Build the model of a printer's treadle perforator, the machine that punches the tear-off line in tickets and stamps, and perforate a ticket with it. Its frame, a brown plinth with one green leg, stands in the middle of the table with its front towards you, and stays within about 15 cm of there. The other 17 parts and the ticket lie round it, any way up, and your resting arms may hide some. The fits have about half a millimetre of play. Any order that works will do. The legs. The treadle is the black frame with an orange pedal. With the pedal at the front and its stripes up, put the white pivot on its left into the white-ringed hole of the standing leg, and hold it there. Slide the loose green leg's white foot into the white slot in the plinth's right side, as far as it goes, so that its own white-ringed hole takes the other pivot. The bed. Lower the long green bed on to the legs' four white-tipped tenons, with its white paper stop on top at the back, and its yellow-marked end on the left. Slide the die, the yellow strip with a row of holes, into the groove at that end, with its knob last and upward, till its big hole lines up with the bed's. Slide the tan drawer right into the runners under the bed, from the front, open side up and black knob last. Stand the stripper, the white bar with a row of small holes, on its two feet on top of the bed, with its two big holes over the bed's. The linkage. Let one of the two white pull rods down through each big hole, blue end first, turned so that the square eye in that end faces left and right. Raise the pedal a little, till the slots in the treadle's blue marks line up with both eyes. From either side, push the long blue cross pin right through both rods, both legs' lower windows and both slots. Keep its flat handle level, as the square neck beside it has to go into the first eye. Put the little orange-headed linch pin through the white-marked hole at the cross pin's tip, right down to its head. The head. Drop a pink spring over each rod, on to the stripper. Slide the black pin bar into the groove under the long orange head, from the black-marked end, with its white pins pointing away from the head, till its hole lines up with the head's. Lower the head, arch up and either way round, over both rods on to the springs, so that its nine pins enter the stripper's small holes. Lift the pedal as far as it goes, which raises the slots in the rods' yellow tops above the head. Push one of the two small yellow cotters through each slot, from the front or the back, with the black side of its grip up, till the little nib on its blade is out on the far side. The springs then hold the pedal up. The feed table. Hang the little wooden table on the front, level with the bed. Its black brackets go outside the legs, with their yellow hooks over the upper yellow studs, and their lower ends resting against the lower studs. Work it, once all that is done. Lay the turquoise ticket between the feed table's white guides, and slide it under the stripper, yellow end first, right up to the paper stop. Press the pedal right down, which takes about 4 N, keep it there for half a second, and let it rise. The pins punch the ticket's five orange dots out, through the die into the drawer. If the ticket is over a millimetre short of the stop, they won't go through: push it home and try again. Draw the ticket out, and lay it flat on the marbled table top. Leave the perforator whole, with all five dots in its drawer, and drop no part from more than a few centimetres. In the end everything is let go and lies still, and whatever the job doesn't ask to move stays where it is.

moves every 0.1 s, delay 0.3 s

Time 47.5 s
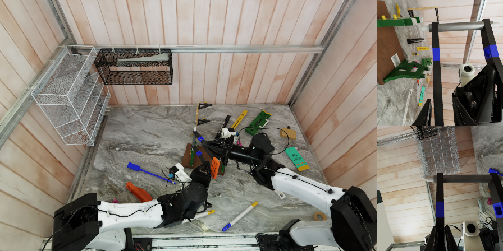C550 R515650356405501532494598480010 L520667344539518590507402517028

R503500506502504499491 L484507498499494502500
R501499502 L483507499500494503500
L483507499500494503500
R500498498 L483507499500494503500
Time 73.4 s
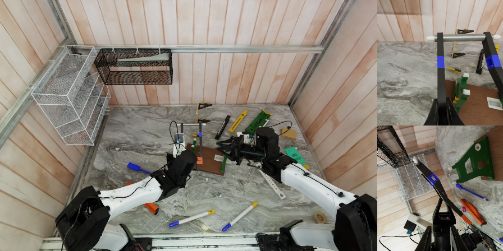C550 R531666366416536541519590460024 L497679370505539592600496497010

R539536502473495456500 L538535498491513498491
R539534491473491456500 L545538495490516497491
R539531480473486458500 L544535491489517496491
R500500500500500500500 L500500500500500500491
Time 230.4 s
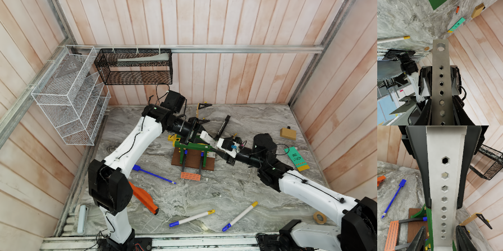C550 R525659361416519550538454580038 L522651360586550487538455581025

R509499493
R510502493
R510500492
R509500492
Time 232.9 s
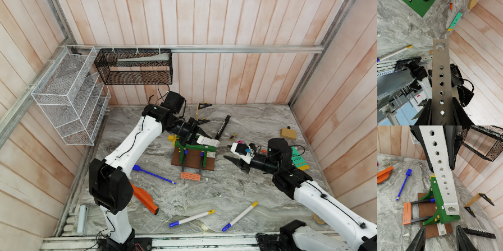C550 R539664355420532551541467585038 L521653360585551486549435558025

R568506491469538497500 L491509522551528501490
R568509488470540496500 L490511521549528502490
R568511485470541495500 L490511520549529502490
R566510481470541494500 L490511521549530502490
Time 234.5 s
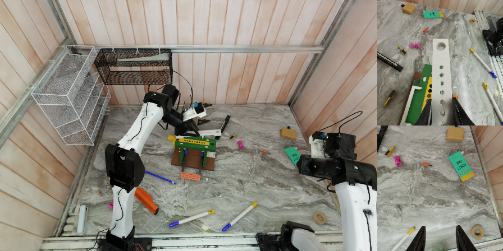C550 R607662340510586551597502478038 L512664377576565490500484401025

R503499497498503499500 L492532510507507505490
R503498498498502499500 L494524508506505504490
R503498498 L496517509505503503490
R502498499 L496512508504502502490
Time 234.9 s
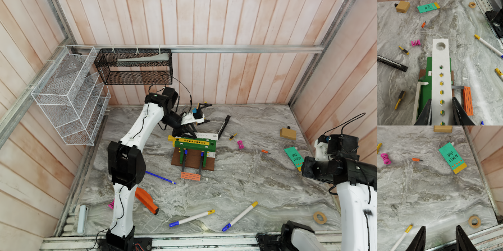C550 R610664337514588546595501469038 L510671379573567489489495401025

L496511508503501502490
L496511507502501502490
L496511507502501502490
L497510506
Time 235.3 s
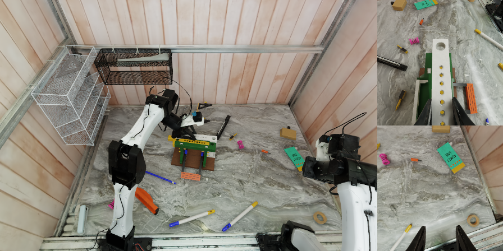C550 R610663336515588545595500468038 L510673380572568488486498401025

L498507504
L499502502
hold
hold
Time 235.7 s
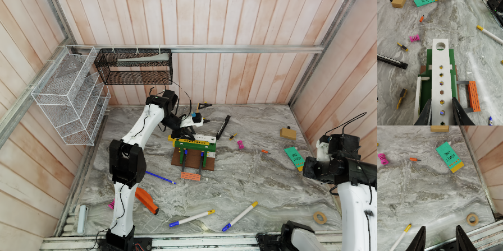C550 R611663336516588545595499468038 L509676381571569489485499401025

hold
L502500498
L504501497500501501490
L504505497
L504506497
L503507497
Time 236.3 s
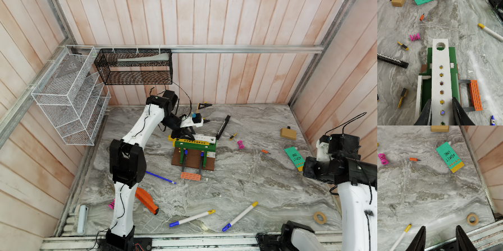C550 R611663336516588545595499468038 L509677381571570489485500401025

L503507497
L503506498
L503506498
L504503498
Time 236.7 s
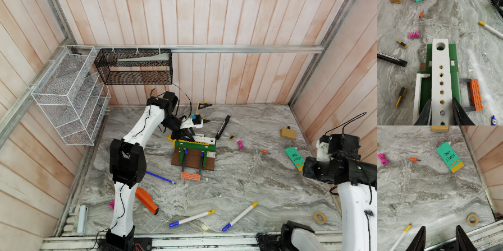C550 R611663336516588545595499468038 L509679381570570489485499401025

L503499498
L503498497
L502498496
L502498496
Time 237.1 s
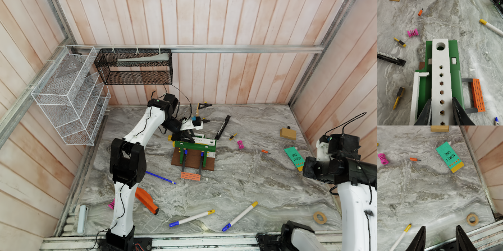C550 R611663336516588545595499468038 L509682382570570488485499401025

L502498496
L502498496
L502498496
L502498497
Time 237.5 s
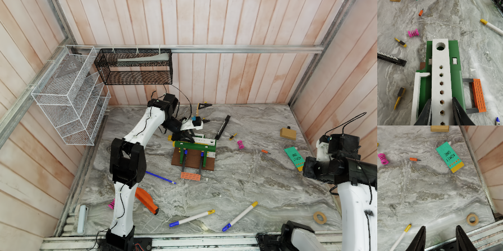C550 R611663336516588545595499468038 L509682382571570489485500401025

L501498497
L501498498
L500498498
L499498498
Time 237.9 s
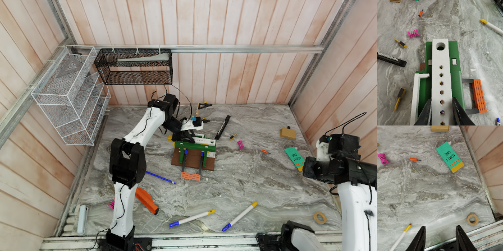C550 R611663336516588545595499468038 L509682382571570489484500401025

L499498498
L499498498
L499498499
L498498500
L498498500
L499498501
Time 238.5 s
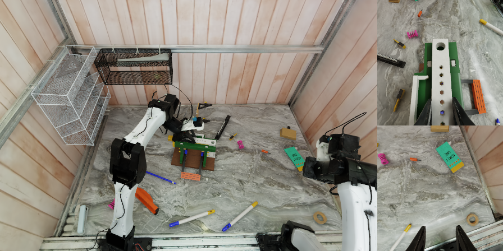C550 R611663336516588545595499468038 L510682381570570489484500401025

L499498501
L499498501
L499498502
L498498503
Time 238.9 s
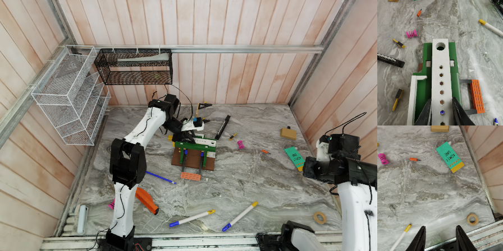C550 R611663336516588545595499468038 L510682381570570488484499401025

L496497504500499499490
L497498503
L499498503
L499498503
L499498503
L499498503
L499498503
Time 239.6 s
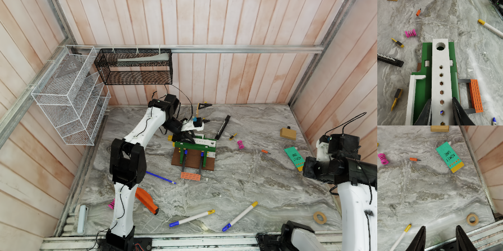C550 R611663336516588545595499468038 L509682380570571488484498401025

L499498503
L499498503
L500498503
L501498502
L502498501
L502499500
L502500500
L502500500
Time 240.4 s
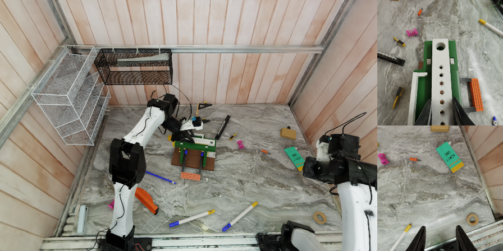C550 R611663336516588545595499468038 L509681381570571488485499401025

L502500500
L502499500
L502500500
L502500500
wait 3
L503500499
L505500499
L504500499
L502500499
L502500498
L502500498
L502500498
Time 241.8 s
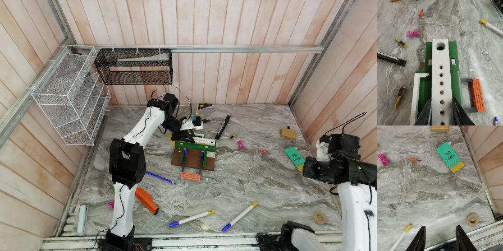C550 R611663336516588545595499468038 L509681381570570489485500401025

L502501498
hold
hold
hold
hold
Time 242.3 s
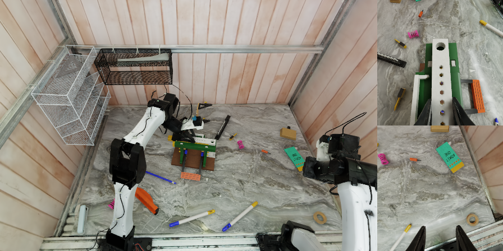C550 R611663336516588545595499468038 L510681381571570489485500401025

hold
hold
hold
hold
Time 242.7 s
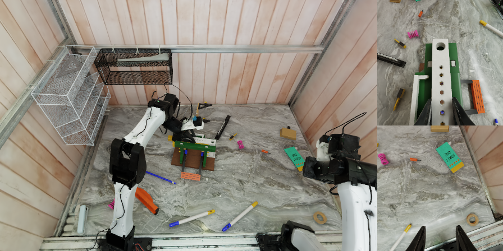C550 R611663336516588545595499468038 L510681381571570489485499401025

L498501501
L496502502
L497502502501500500514
L497502501501500500512
L498502501501500500511
L498500501
L498498502
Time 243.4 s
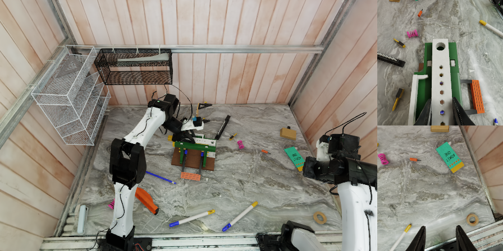C550 R611663336516588545595499468038 L510682381570570488485499401031

L498497501
L498497501
L499498501
L499498501
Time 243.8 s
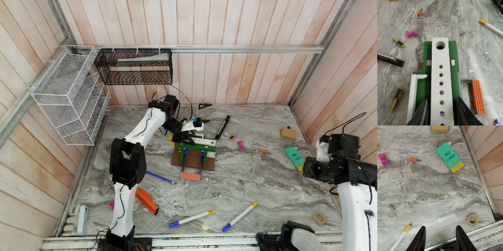C550 R611663336516588545595499468038 L510682381571570488485499401036

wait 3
L490492500499500500500
L481484498498500501500
L478480497497500501500
L481481494496500502500
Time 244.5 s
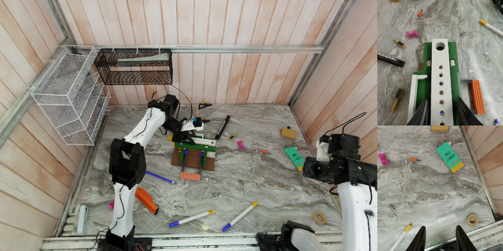C550 R611663336516588545595499468038 L509682381571570489485499401036

L489487484491499504500
L495490477488499506500
L498493472483493512500
L499494470480487517500
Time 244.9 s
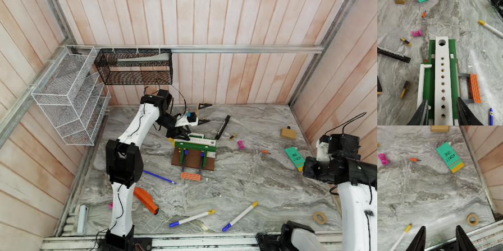C550 R611663336516588545595499468038 L504675382571570490486500401036

L498502465479480528500
L495509461479476536500
L502515456483474539500
L509522452486473540500
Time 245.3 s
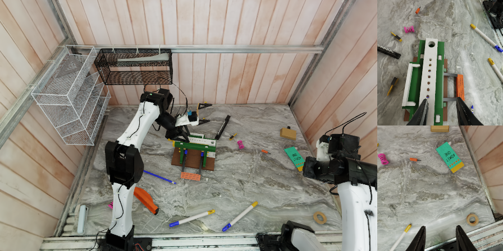C550 R611663336516588545595499468038 L503672376566574485492487401036

L522530452493473536500
L532533458502473532500
L538538461509475524500
L542538466515476518500
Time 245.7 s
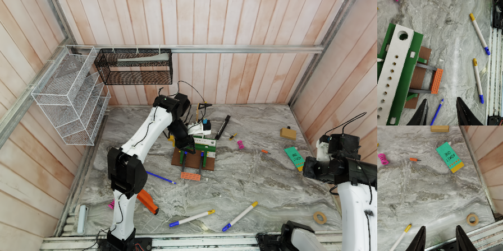C550 R611663336516588545595499468038 L509673360542589483515474405036

L536544456513484514500
L531547448511492512500
L511552447509499514500
L497552452508503516500
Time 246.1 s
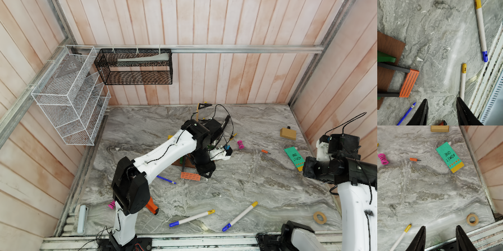C550 R611663336516588545595499468038 L522684339521597489532483407036

L491545470509501514500
L492538484510499511500
L496524499510497506500
L497515506508497504500
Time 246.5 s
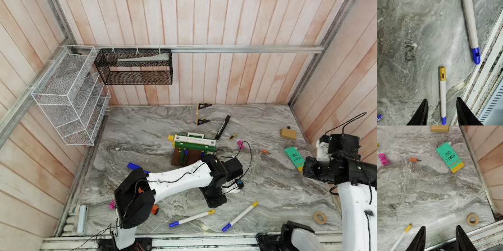C550 R611663336516588545595499468038 L526700317506599491528490405036

L498508509507497503500
L497506507506497504500
L495507506505498504500
L495506505505498504500
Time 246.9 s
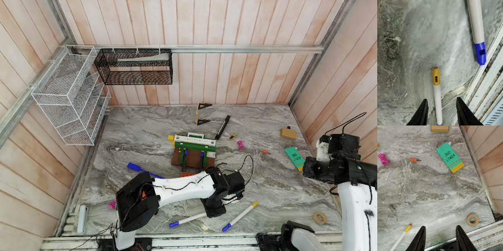C550 R611663336516588545595499468038 L525706313502600496528495404036

L495506504504498504500
L497505502502499503500
L498504501
L498504500
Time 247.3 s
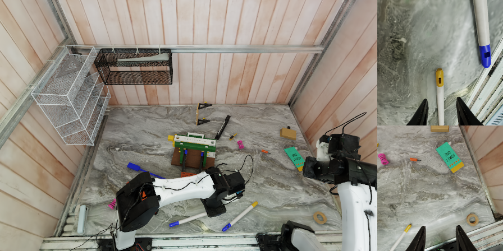C550 R611663336516588545595499468038 L525706315502600499529498404036

L498504500
L499504499
L499504499
L499504499
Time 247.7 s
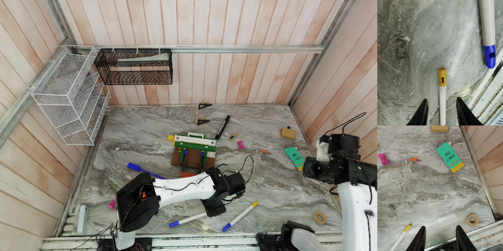C550 R611663336516588545595499468038 L524706315501600501530501405036

L499503499
L499502499
hold
hold
hold
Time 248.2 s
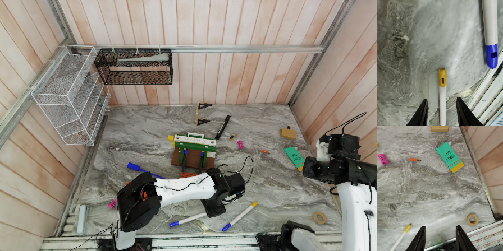C550 R611663336516588545595499468038 L524707315500600501530501405036

L504509500500500499500
L506516501501500498500
L508520502501500497500
L508518501501500497500
L509513502501500496500
L508510501501500496500
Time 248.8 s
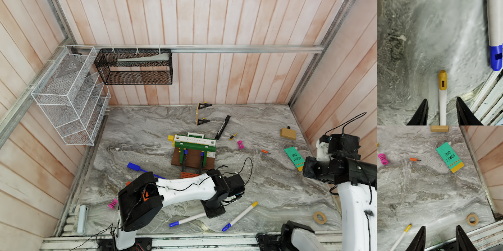C550 R611663336516588545595499468038 L524710315499600500530501405036

L505508500500500498500
L502508499
L501507499500500500500
L499507498499500501500
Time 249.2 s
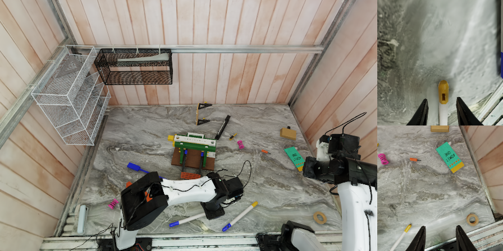C550 R611663336516588545595499468038 L524715315500600501530501405036

L500506499
L501504499
L501502499
L502500499
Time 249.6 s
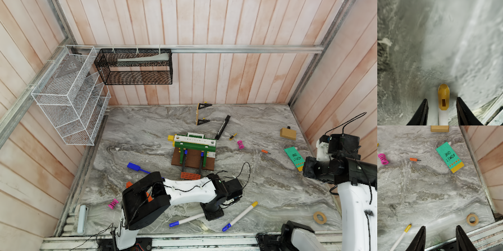C550 R611663336516588545595499468038 L523718315499600500530501405036

L502500499
L502499500
L502499499
L502499499
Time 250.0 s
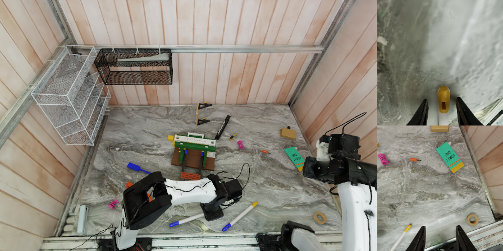C550 R611663336516588545595499468038 L523718315498600500530501405036

L502499499
hold
hold
L501499500500500500479
L501499500500500500479
L501499500500500500489
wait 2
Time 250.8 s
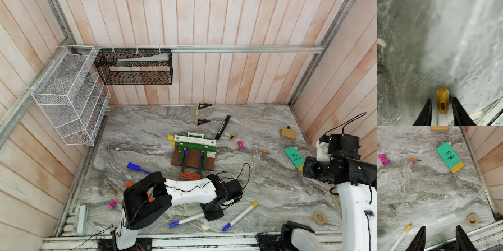C550 R611663336516588545595499468038 L524718315499600500530500405022

hold
L500499501500500500485
L500499501500500500485
L500499501500500500488
L500499501500500500489
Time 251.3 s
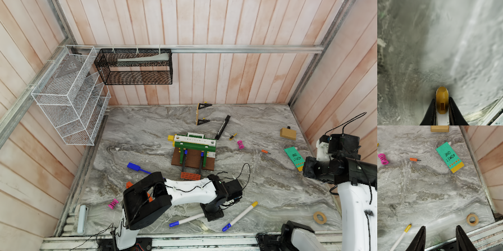C550 R611663336516588545595499468038 L524718314499600500530500405014

L500499501500500500489
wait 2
L500490500
L500481500
L500474500
L499471500
L497477499
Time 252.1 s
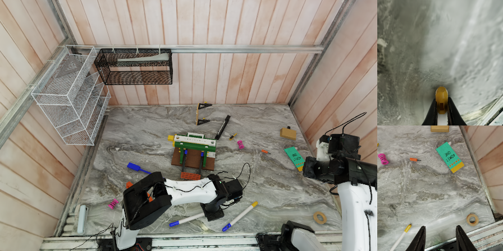C550 R611663336516588545595499468038 L524718315499600500530500405013

L496483498
L496487499
L498488499
L499488500501500497490
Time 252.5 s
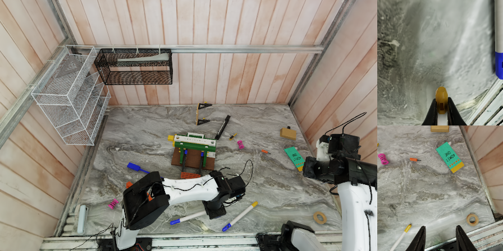C550 R611663336516588545595499468038 L525713315498600499530500405013

L500488500502500497490
L500490500501500497490
L500495500
hold
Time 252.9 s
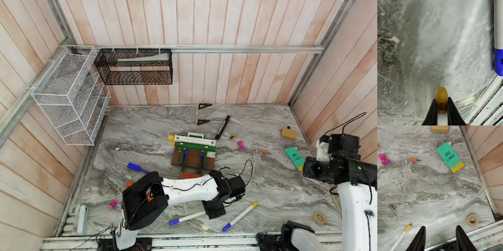C550 R611663336516588545595499468038 L524712315498600499530500405013

L499503500
L499503500
L499503500
L499503500
